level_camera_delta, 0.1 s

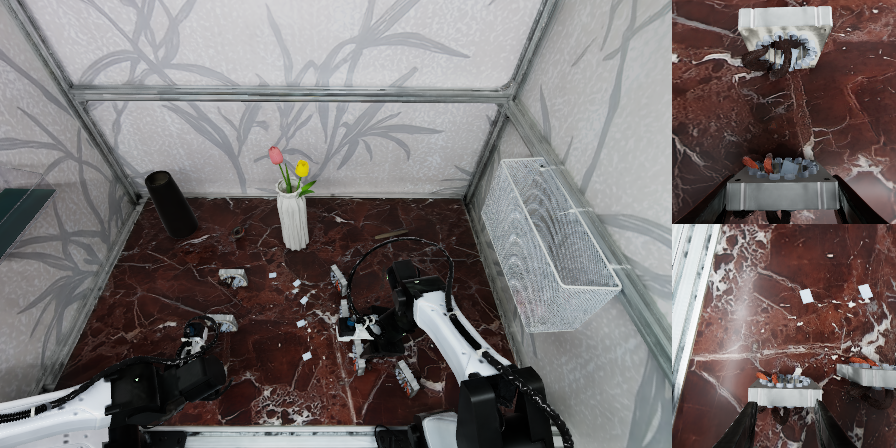R 66 764 289, -54 84 -8, -15 0 99, 43. L -289 806 248, 1 84 54, 100 0 -2, 68. Camera 867, 1 76 64, 100 -1 0

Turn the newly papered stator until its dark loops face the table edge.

R501532500499501500541 L500488499500500500520
